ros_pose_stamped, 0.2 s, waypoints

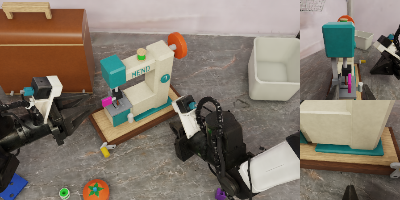R 352 -92 47, 71 53 -45, 59 -81 -2, 0. L 334 111 171, 51 -86 0, -86 -51 0, 28. Camera -29 0 681, 59 -4 -81, -2 -100 4
right_pose: {position: {x: 0.3523, y: -0.0916, z: 0.0469}, orientation: {x: -0.811, y: -0.261, z: -0.495, w: 0.171}}
right_gripper: {position: 0.0000}
left_pose: {position: {x: 0.3343, y: 0.1113, z: 0.1711}, orientation: {x: 0.615, y: -0.350, z: 0.616, w: 0.347}}
left_gripper: {position: 0.0282}

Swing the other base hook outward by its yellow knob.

right_pose: {position: {x: 0.3672, y: -0.1228, z: 0.0364}, orientation: {x: -0.824, y: -0.238, z: -0.492, w: 0.150}}
left_pose: {position: {x: 0.3343, y: 0.1113, z: 0.1711}, orientation: {x: 0.614, y: -0.351, z: 0.616, w: 0.347}}
left_gripper: {position: 0.0284}
